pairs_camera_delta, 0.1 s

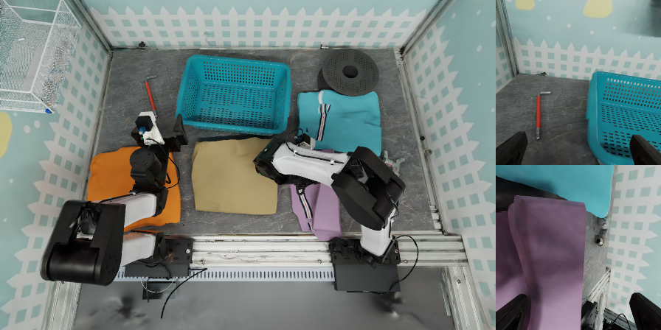R 236 24 781, 81 1 59, 57 -28 -77, 93. L -244 -129 757, 0 -91 40, 100 -3 -8, 93. Camera 837, 1 -31 -95

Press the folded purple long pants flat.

R: position x=-14 y=+1 z=+3 rotation rx=+0.1 ry=-2.2 rz=+0.0 grip=+1 | L: position x=+0 y=+0 z=+0
